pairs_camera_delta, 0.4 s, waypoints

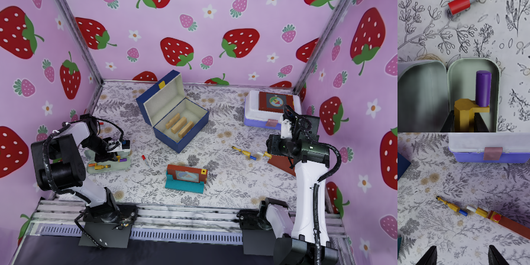R 282 41 794, -8 -5 100, 99 12 9, 52. L -372 111 958, 25 50 83, 14 83 -55, 18. Camera 911, 1 -56 -83

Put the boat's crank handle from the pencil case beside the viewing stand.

R: grip=+1 | L: position x=+75 y=-48 z=-66 rotation rx=-1.2 ry=+0.3 rz=+3.1 grip=-18
